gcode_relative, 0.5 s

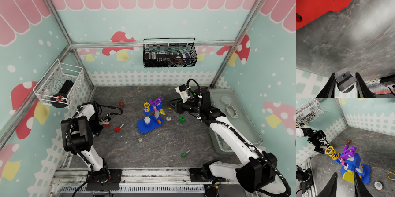R 327 -87 291, 48 79 -37, 70 -60 -39, 27. L 252 405 48, -22 16 -96, -67 -74 3, 31. Camera -115 47 883, 63 -1 -78, -1 -100 0

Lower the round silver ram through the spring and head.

T2 G91 G1 X1.1 Y-21.9 Z38.3 A5.1 B-15.1 C5.5 S18.6
